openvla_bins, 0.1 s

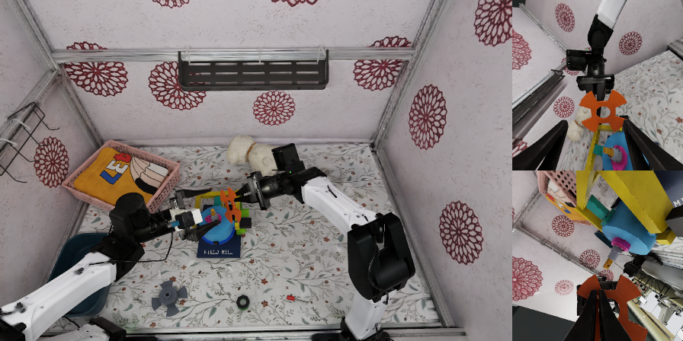R -61 75 803, -93 29 23, 29 96 -5, 3. L -116 93 737, 90 -27 34, 27 96 2, 75. Camera 900, 0 -65 -76

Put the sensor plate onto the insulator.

128 128 128 129 128 128 0 128 128 128 127 128 128 221
